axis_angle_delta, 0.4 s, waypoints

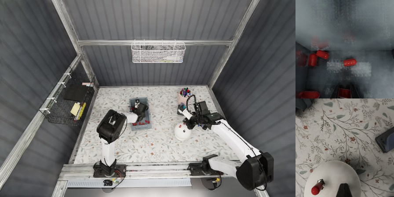R 265 -191 148, 41 36 -84, 69 -72 2, 0. L 433 138 16, 69 9 -72, 12 -99 -1, 18. Camera -139 62 887, 64 0 -77, -2 -100 -1

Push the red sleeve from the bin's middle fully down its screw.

right position: 0.0 0.0 0.8; rotation: 0.26 -0.97 0.00 0.8; gripper: 2.3
left position: 0.0 -0.3 2.3; rotation: 0.56 -0.81 -0.17 0.6; gripper: 1.4
